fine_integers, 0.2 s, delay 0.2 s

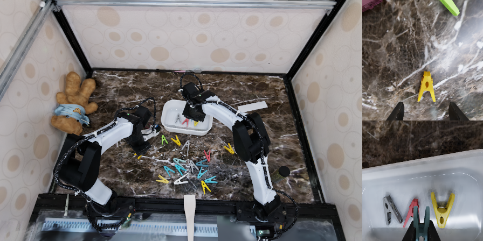R 422 -24 57, 30 10 -95, -27 -95 -19, 15. L 247 208 53, 1 1 -100, -74 -67 -1, 51. Camera -126 17 961, 50 1 -87, 3 -100 0
42165,-2412,5702,-29290,4410,-4305,1525,24658,20755,5318,-28639,12631,-89,5135

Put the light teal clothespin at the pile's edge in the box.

42722,-2067,4171,-29401,3662,-4488,0,24302,20931,5560,-28644,12848,-114,5252
